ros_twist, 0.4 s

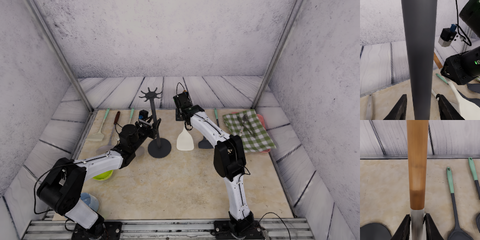R 528 -86 186, 71 0 -70, 0 -100 0, 16. L 432 64 251, 87 -49 -3, -49 -87 0, 40. Camera -148 -54 891, 67 0 -74, -1 -100 0

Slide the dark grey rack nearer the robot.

right_twist: {linear: {x: 0.000, y: 0.000, z: 0.000}, angular: {x: 0.00, y: 0.00, z: 0.00}}
right_gripper: {position: 0.011}
left_twist: {linear: {x: 0.001, y: 0.002, z: -0.001}, angular: {x: 0.01, y: -0.01, z: 0.02}}
left_gripper: {position: 0.000}
